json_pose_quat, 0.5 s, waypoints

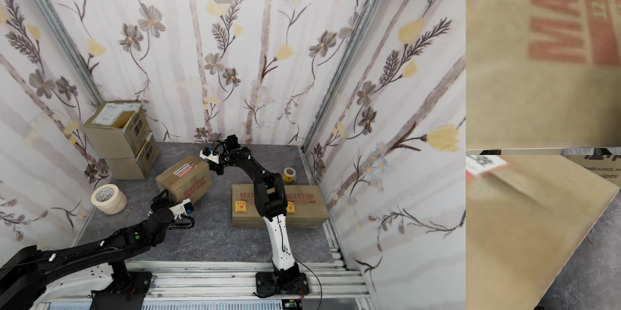R 453 27 151, -1 88 -48, 100 2 2, 0. L 277 161 167, 96 5 -29, -28 -19 -94, 64. Camera -111 -86 883, 67 -2 -75, 0 -100 3
{"right": {"position": [0.453, 0.027, 0.151], "rotation": [0.356, -0.597, -0.621, -0.363], "gripper": 0.000}, "left": {"position": [0.277, 0.161, 0.167], "rotation": [0.394, -0.629, 0.500, -0.446], "gripper": 0.064}}

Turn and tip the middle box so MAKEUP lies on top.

{"right": {"position": [0.421, 0.037, 0.171], "rotation": [0.397, -0.631, -0.586, -0.318]}, "left": {"position": [0.281, 0.145, 0.199], "rotation": [0.287, -0.651, 0.526, -0.465], "gripper": 0.065}}
